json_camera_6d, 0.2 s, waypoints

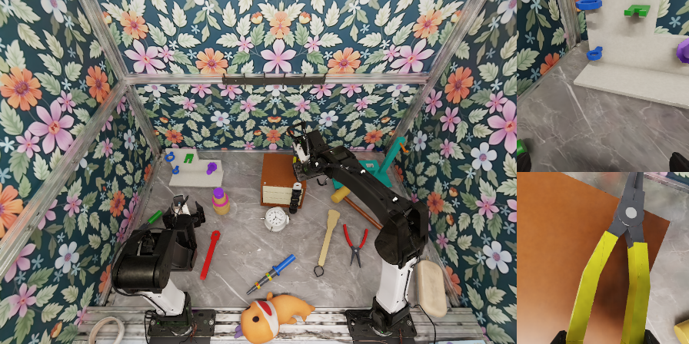R 161 -3 895, -14 12 98, 94 -29 17, 48. L -286 136 925, -31 -55 78, 95 -20 24, 93. Camera 889, -1 -64 -77
{"right": {"position": [0.161, -0.003, 0.895], "rotation": [-0.307, -0.949, 0.071, 0.941, -0.292, 0.173], "gripper": 0.048}, "left": {"position": [-0.286, 0.136, 0.925], "rotation": [-0.025, -0.813, -0.581, 0.949, -0.202, 0.241], "gripper": 0.093}}

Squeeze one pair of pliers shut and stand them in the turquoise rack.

{"right": {"position": [0.140, -0.001, 0.888], "rotation": [-0.318, -0.947, 0.048, 0.924, -0.298, 0.239], "gripper": 0.004}, "left": {"position": [-0.286, 0.136, 0.925], "rotation": [-0.025, -0.813, -0.581, 0.949, -0.202, 0.242], "gripper": 0.093}}
